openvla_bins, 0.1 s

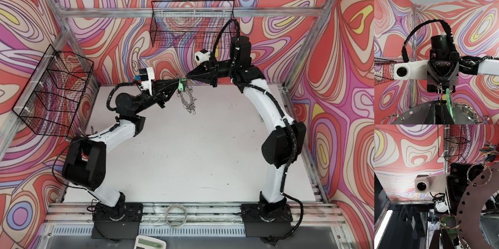R 12 -169 721, -98 20 -8, 5 58 81, 2. L -37 -148 739, 88 -45 -17, 27 76 -59, 6. Camera 937, -2 -56 -83

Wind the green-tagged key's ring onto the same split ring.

129 128 127 128 128 128 0 128 128 128 128 128 128 15
